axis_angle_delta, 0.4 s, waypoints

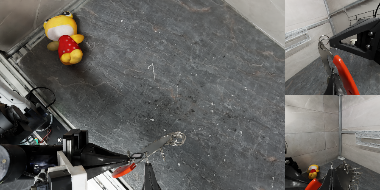R 135 -27 377, 59 77 23, 80 -60 -3, 1. L 114 23 333, 72 -69 -4, -67 -68 -30, 2. Camera 145 -2 750, 19 18 -97, 70 -71 0

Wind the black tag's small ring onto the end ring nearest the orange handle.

right position: -1.5 1.3 -1.0; rotation: -0.78 0.33 0.54 9.7; gripper: 0.0
left position: 0.9 0.7 1.8; rotation: 0.80 -0.60 -0.04 11.7; gripper: 0.0
